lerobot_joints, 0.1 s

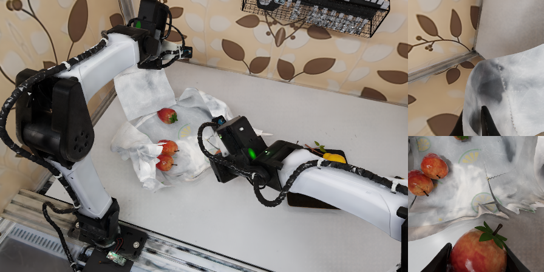R joints 59 99 68 -22 8 10, 249 66 110, 43 44 -79, 72 -70 0, 55. L joints -2 96 85 -31 -26 80, 471 358 238, 68 41 -61, -62 -14 -77, 13. Camera -117 3 710, 57 18 -80, 30 -95 0
{"right_j1.pos": 58.7, "right_j2.pos": 99.4, "right_j3.pos": 68.4, "right_j4.pos": -22.3, "right_j5.pos": 8.2, "right_j6.pos": 10.4, "right_grip.pos": 59, "left_j1.pos": -1.8, "left_j2.pos": 96.3, "left_j3.pos": 85.1, "left_j4.pos": -31.2, "left_j5.pos": -25.6, "left_j6.pos": 79.5, "left_grip.pos": 14}

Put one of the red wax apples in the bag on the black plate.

{"right_j1.pos": 49.3, "right_j2.pos": 86.3, "right_j3.pos": 57.6, "right_j4.pos": -24.9, "right_j5.pos": 1.3, "right_j6.pos": 2.2, "right_grip.pos": 52, "left_j1.pos": -1.8, "left_j2.pos": 96.3, "left_j3.pos": 85.1, "left_j4.pos": -31.2, "left_j5.pos": -25.6, "left_j6.pos": 79.5, "left_grip.pos": 0}
